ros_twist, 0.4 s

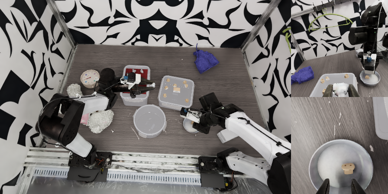R 182 -197 51, 16 21 -96, 93 -36 7, 27. L 285 29 232, 2 -100 4, -97 -3 -25, 20. Camera -99 29 843, 47 3 -88, 5 -100 -1

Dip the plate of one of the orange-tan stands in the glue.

right_twist: {linear: {x: 0.005, y: -0.051, z: -0.025}, angular: {x: 0.25, y: -0.13, z: -0.04}}
right_gripper: {position: 0.027}
left_twist: {linear: {x: 0.000, y: 0.000, z: 0.000}, angular: {x: 0.00, y: 0.00, z: 0.00}}
left_gripper: {position: 0.000}
